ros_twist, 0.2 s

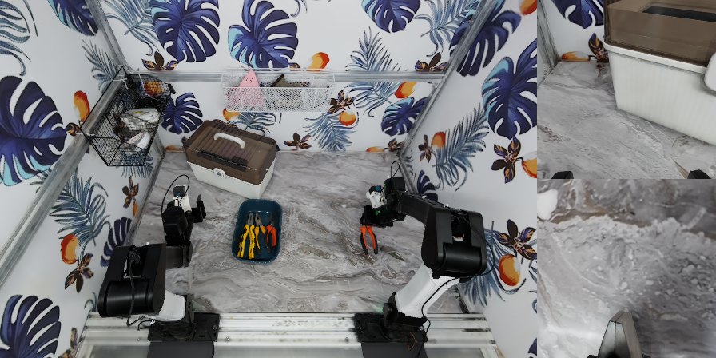R 350 -311 29, 26 22 -94, -2 -97 -24, 24. L 379 338 133, 97 9 -23, 10 -100 0, 63. Camera -134 61 882, 63 0 -78, 0 -100 1

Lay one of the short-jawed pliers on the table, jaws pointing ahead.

right_twist: {linear: {x: 0.003, y: 0.000, z: 0.001}, angular: {x: 0.00, y: 0.00, z: 0.00}}
right_gripper: {position: 0.000}
left_twist: {linear: {x: 0.000, y: 0.000, z: 0.000}, angular: {x: 0.00, y: 0.00, z: 0.00}}
left_gripper: {position: 0.064}
